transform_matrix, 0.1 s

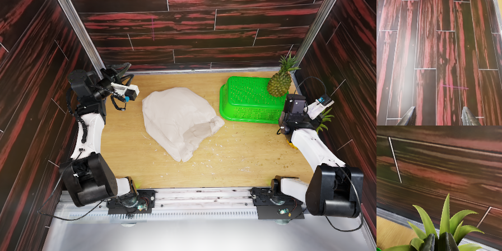R 264 -472 211, 31 -92 -26, -94 -33 5, 10. L 390 273 360, 75 -66 -2, -3 0 -100, 46. Camera -179 42 884, 52 2 -85, -1 -100 -3
right matrix: 0.129 -0.943 0.306 0.264 -0.230 -0.329 -0.916 -0.472 0.965 0.048 -0.259 0.211; gripper: 0.010
left matrix: -0.655 -0.030 0.755 0.390 -0.755 0.003 -0.655 0.273 0.017 -1.000 -0.025 0.360; gripper: 0.046

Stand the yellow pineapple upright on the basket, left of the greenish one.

right matrix: 0.114 -0.941 0.318 0.267 -0.243 -0.337 -0.910 -0.472 0.963 0.026 -0.267 0.222; gripper: 0.000
left matrix: -0.656 -0.031 0.754 0.390 -0.755 0.003 -0.656 0.272 0.018 -1.000 -0.025 0.360
